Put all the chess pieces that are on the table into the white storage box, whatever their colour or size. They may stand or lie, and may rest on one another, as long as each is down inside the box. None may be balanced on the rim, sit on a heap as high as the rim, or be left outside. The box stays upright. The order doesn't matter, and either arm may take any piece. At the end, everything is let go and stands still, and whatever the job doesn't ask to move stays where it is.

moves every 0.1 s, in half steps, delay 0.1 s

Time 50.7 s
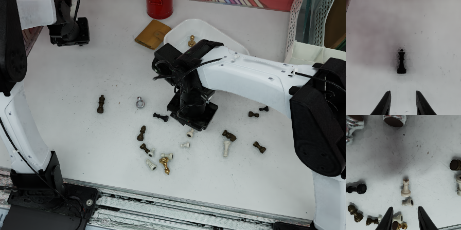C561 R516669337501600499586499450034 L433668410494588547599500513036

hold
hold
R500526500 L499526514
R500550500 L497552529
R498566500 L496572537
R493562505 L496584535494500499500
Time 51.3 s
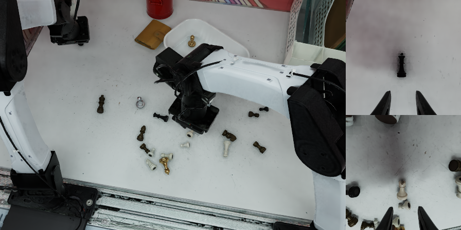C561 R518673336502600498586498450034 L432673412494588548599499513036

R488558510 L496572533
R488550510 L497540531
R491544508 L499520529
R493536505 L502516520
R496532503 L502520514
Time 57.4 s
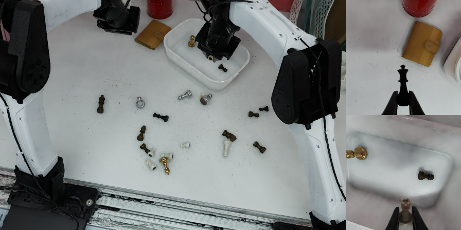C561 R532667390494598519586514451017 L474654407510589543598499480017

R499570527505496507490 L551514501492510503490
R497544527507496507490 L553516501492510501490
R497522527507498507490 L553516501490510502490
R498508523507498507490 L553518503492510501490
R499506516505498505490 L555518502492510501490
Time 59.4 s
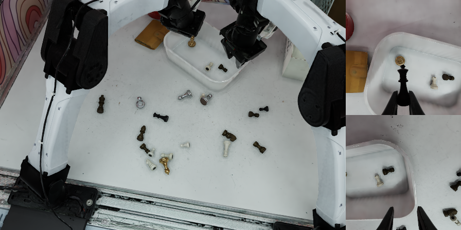C561 R548655377498600508555508417032 L519660405524591535587496450017

R523466482501520508500 L549592503501522504490
R521472482501520508500 L542596509503522504490
R523474480501518508500 L530590511505522505490
R523472482503518508500 L519590507505522507490
R523470484505518507500 L511576504503518506490
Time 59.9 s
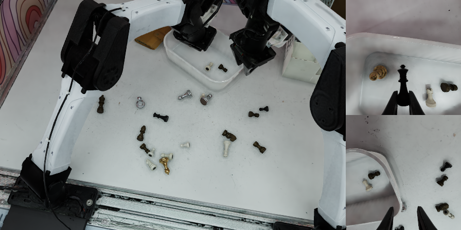C561 R552656372500600505547504412032 L525671406526590534581498442017

R522470486505518507500 L507560503501514506490
R522474486503518508500 L505544505501510504490
R522478488503518508500 L505540503498508502490
R524482486503518508500 L502510500501516508518
R523482484503518508500 L499482496502528514518
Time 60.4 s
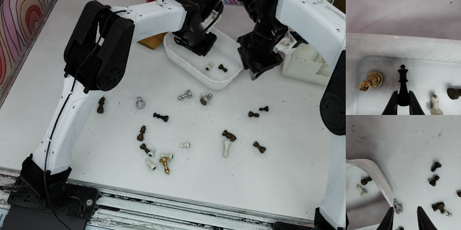C561 R556657368500600503539502408032 L526673406527590535578501437025

R515476491505514507500 L499482496502526514516
R511474494507514507500 L498456490502528514500
R511476494507514507500 L493442481500528514500
R515480491505514507500 L489426473501530516500
R517480491505514507500 L483412460501534518500
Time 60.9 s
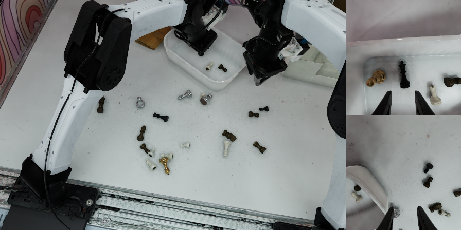C561 R558658366501600502533501406032 L525667405525592532569507428034

R517484491505516507500 L478406445501538518500
R513482492505514507500 L478424447501534516500
R513484492505514505500 L473444438498536521500
R515484491505516505500 L465468429494540523500
R520488488505516505500 L454492415491544528500
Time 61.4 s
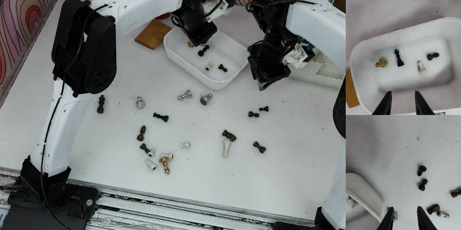C561 R561660363501600500526499404032 L521653394522594527550513415034

R522488488505518505500 L451504407491546530500
R521490490505518505500 L453510409491548528500
R519492491505518505500 L456514414492548526500
R517496491505518505500 L457520418492548524500
R517498491505518505500 L455526421492548524500
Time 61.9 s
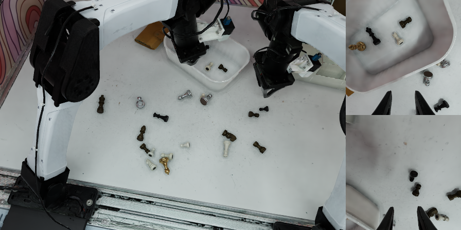C561 R564663360501600498519497402032 L514655378514598516526512404034

R517496493507520505500 L458528422492550522500
R517496493507520505500 L460530422493550519500
R513494496507520505500 L462532423493550518500
R512494500507518505500 L465532431493548516500
R507488503507514505500 L478520455496536511500
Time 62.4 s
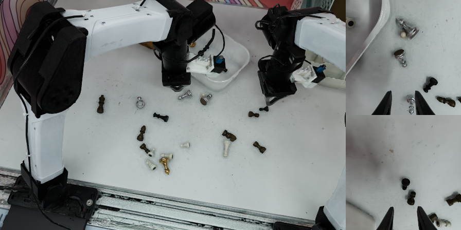C561 R567667357502600496509496400032 L506663360504600506495506400034

R507488503507514505500 L481518463495532509500
R507486503507512505500 L482516467495530507500
R506488501507512503500 L479516463493528507500
R506486501507512503500 L482514465493526507500
R506486501507510503500 L487510470495524505500
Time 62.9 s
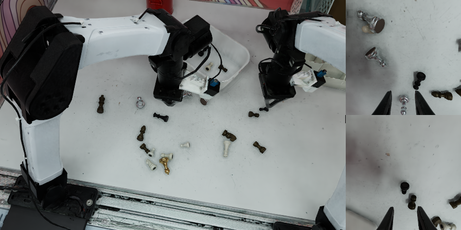C561 R567669357502600497505497400032 L503666355501600503481504402034

R506484501507510503500 L487508474495522505500
R506484501507510503500 L488508476495520505500
R509482503507510503500 L490506479494520503500
R509482503507508503500 L488506478494518503500
R509482503505508503500 L490506477494518503500
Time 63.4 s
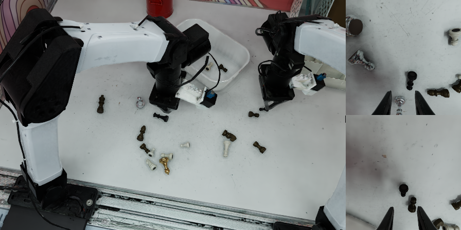C561 R568670356502600497501497400032 L501668351500600502471502404034

R508482501505508503500 L490504479494516503500
R506480501505508503500 L493502485494512503500
R506482501505506503500 L494502491496508503500
R506480501505506503500 L496500491496506503500
R506480501505504503500 L494500491496506503500
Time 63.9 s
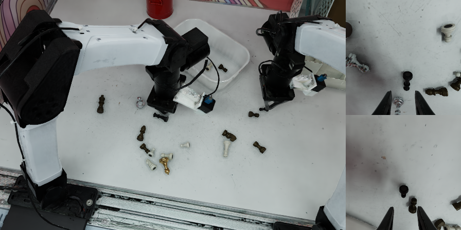C561 R568670356502600497500497400032 L501668350499600502467501406034

R504482501505504503500 L494500491496506503500
R502488500 L495500493496504503500
R497496496 L495500493
R497502496 L495500493
L497500494
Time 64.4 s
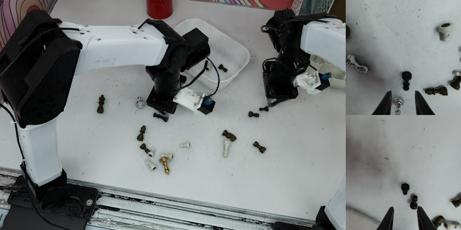C561 R569668357500600499498499400032 L500668349498600501465500406034

L497500496
hold
hold
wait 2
R502532500 L498528500
R504560499 L496558501
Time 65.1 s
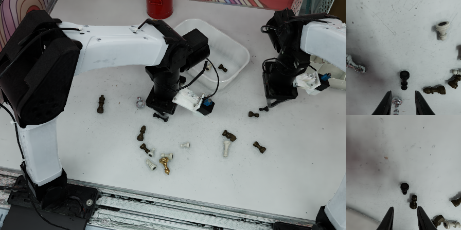C561 R569669356500600499498499400032 L499670348497600499465499407034

R504572501 L496566503
R502568510 L506560509
R499560516 L513554514
R499544514 L512546512
R498532511 L508538509
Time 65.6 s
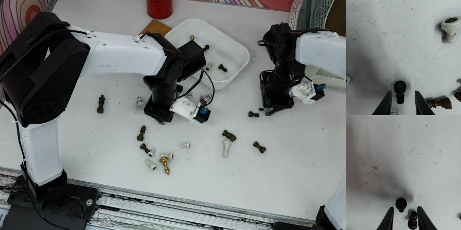C561 R569678356500600499497499400032 L499677348498600500464499407034

R499522508 L505528507
R499520506 L505524505
R500520502 L503524504
R500520500 L500524502
R500518498 L498524502
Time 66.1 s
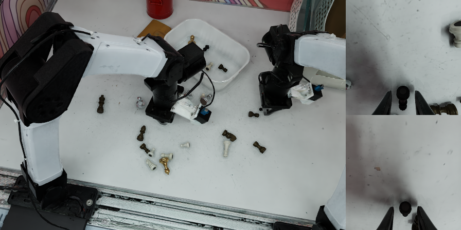C561 R569680357500600500497500400032 L500678348499600501464500407034

R500512500 L498520502
R500504500500500500468 L500510502498500500465
R500502500500500500468 L502500502500500500465
R501474496498500500486 L500470500500500500484
R501444494498500500486 L500440500500500500484
